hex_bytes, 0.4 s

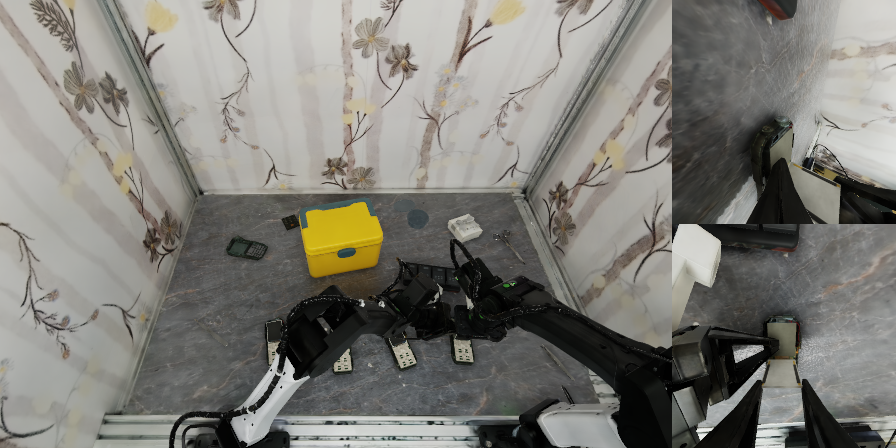R 306 822 335, 2 99 16, 100 -1 -8, 40. L 292 878 361, 84 54 -5, 53 -84 -3, 0. Camera 904, -1 78 63, 100 2 0

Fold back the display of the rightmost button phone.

8018077FD800800800996800800800800800800FFF
